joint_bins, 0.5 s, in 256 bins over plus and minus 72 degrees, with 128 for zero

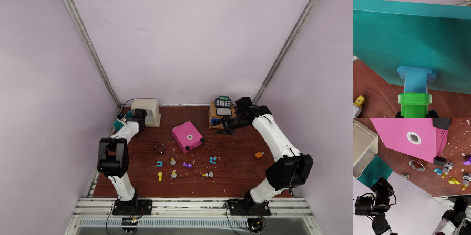R joints 9 93 93 -70 -45 77, 330 -140 247, 14 74 -66, -84 -26 -47, 30. L joints -3 104 75 -33 -43 -53, 422 396 119, 37 66 -66, 87 -49 -1, 21. Camera -112 59 873, 64 1 -77, 0 -100 -2

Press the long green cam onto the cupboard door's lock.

128 128 128 128 128 128 79 123 128 129 119 124 119 0
